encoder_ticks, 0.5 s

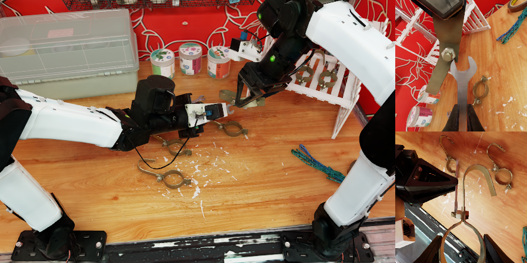R joints 26 91 95 -84 -21 -8, 251 -121 235, 0 41 -91, 57 -75 -33, 50. L joints -49 86 41 25 7 50, 276 -43 168, 52 -79 -34, -71 -17 -69, 10. Camera -254 -4 708, 65 -1 -76, 0 -100 1
2340,3079,3132,1093,1805,1956,50,1495,3025,2514,2334,2131,2622,10

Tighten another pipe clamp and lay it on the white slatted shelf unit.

2340,3088,3132,1078,1809,1956,7,1495,3035,2505,2350,2122,2626,0
